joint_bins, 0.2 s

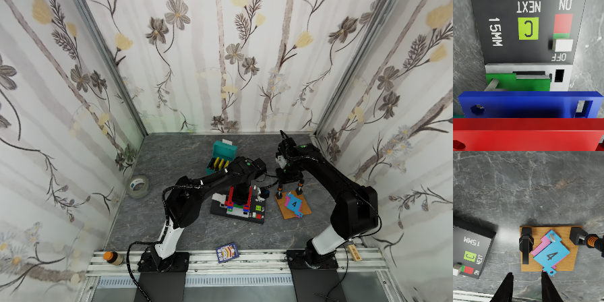R joints 16 93 78 -70 1 4, 297 -224 151, 8 1 -100, 20 -98 1, 29. L joints -53 120 105 -75 1 48, 239 -19 112, -1 1 -100, -98 21 2, 60. Camera -130 52 908, 63 -1 -78, -2 -100 0

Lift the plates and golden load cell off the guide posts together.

128 128 128 128 128 128 79 128 129 128 129 128 128 142
